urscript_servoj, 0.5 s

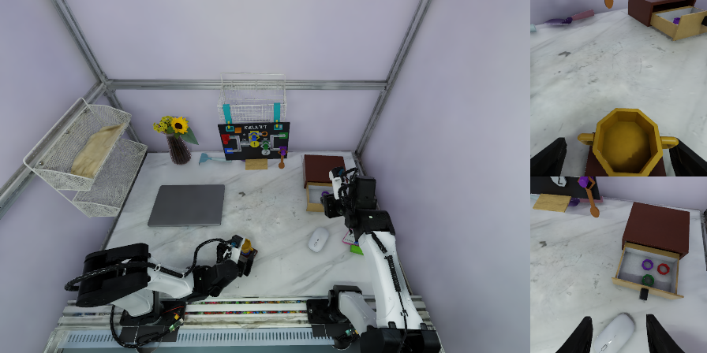R joints -3 57 58 -44 -11 -10, 297 -285 234, 72 15 -68, 20 -98 0, 47. L joints -73 91 21 37 -42 -22, 198 20 58, 81 -41 -42, -46 -89 -2, 88. Camera -130 -54 881, 63 -1 -78, -1 -100 1
servoj([-0.0564, 0.9957, 1.0072, -0.7619, -0.1869, -0.1730]) # right
rq_move(123) # right
servoj([-1.2813, 1.5921, 0.3601, 0.6386, -0.7339, -0.3881]) # left
rq_move(10) # left

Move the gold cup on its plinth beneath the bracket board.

rq_move(122) # right
servoj([-1.2627, 1.5914, 0.3849, 0.6526, -0.6897, -0.3610]) # left
rq_move(9) # left
